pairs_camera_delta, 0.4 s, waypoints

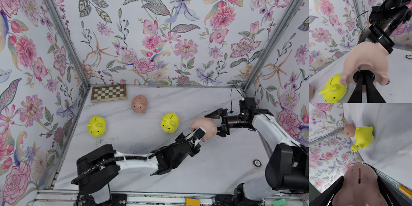R 263 99 814, -87 12 48, 30 90 32, 74. L 193 142 766, 65 -45 61, 70 68 -24, 8. Camera 884, -1 -64 -77

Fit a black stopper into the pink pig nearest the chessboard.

R: position x=-2 y=+3 z=+0 rotation rx=-0.4 ry=+0.3 rz=-0.5 grip=-40 | L: position x=-4 y=+4 z=+2 rotation rx=-0.6 ry=+0.1 rz=+0.3 grip=-1
